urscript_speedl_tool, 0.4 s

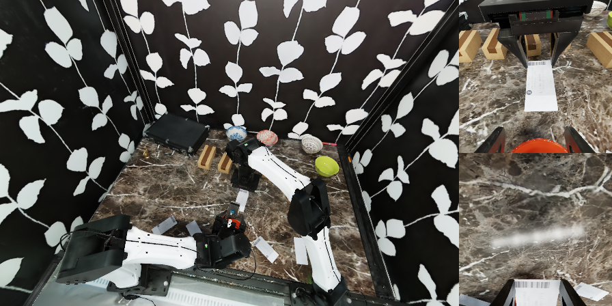R 83 700 384, 3 100 -5, 95 -5 -30, 40. L 37 686 270, 28 44 85, 95 2 -32, 60. Camera 797, 2 77 64, 100 -3 0

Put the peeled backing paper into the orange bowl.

speedl(in_tool([0.000, -0.002, 0.000, 0.00, 0.00, 0.01]), a=5) # right
rq_move(178) # right
speedl(in_tool([0.000, 0.000, 0.000, 0.00, 0.00, 0.00]), a=5) # left
rq_move(88) # left
